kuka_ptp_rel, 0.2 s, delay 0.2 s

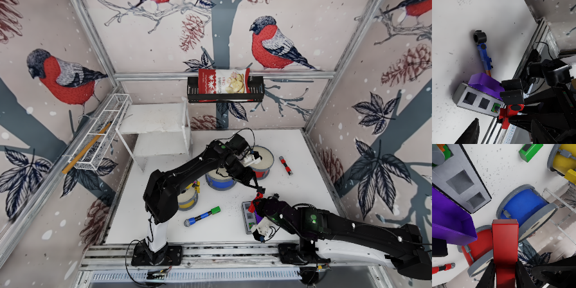R joints 70 45 34 -36 29 -102, 160 -114 165, 65 38 -66, 13 80 58, 21. L joints -47 111 102 -59 40 -8, 223 -91 212, -27 -64 -72, -63 -44 64, 52. Camera -124 59 879, 65 -1 -76, -1 -100 0

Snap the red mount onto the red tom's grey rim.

R: GRIP(0.0)
L: PTP_REL {A1 0.16, A2 -0.11, A3 -0.42, A4 0.45, A5 0.24, A6 -0.22}
L: GRIP(51.7)
